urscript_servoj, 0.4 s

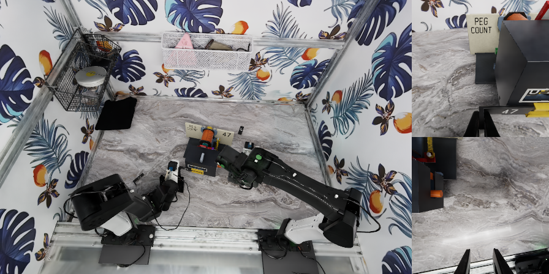R joints 58 80 76 -78 20 67, 187 -120 200, 36 -6 -93, -20 -98 -1, 25. L joints -53 87 7 55 -38 -16, 261 132 75, 92 -20 -33, -21 -98 0, 5. Camera -144 17 936, 56 0 -83, 3 -100 2
servoj([1.0080, 1.3913, 1.3227, -1.3546, 0.3542, 1.1722]) # right
rq_move(186) # right
servoj([-0.9268, 1.5115, 0.1184, 0.9635, -0.6601, -0.2789]) # left
rq_move(242) # left

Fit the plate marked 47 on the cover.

rq_move(185) # right
servoj([-0.9244, 1.5247, 0.1175, 0.9675, -0.6647, -0.2751]) # left
rq_move(249) # left
